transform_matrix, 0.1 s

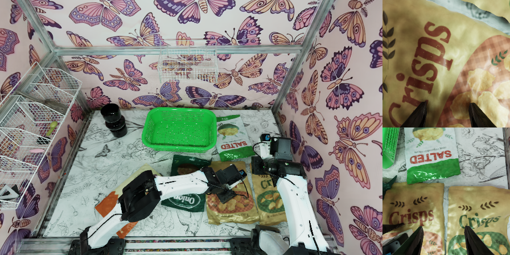R 275 -334 176, 55 0 -84, 1 -100 1, 54. L 218 -210 30, 19 -37 -91, -89 -45 0, 50. Camera -112 -54 895, 63 0 -78, -1 -100 0
right matrix: 0.836 0.006 0.549 0.275 0.009 -1.000 -0.002 -0.334 0.549 0.007 -0.836 0.176; gripper: 0.054
left matrix: 0.410 -0.892 0.192 0.218 -0.810 -0.453 -0.372 -0.210 0.419 -0.003 -0.908 0.030; gripper: 0.050

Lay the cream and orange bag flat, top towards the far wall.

right matrix: 0.835 0.006 0.550 0.275 0.009 -1.000 -0.003 -0.334 0.550 0.007 -0.835 0.176; gripper: 0.056
left matrix: 0.513 -0.829 0.224 0.213 -0.750 -0.559 -0.353 -0.183 0.417 0.013 -0.909 0.096; gripper: 0.063
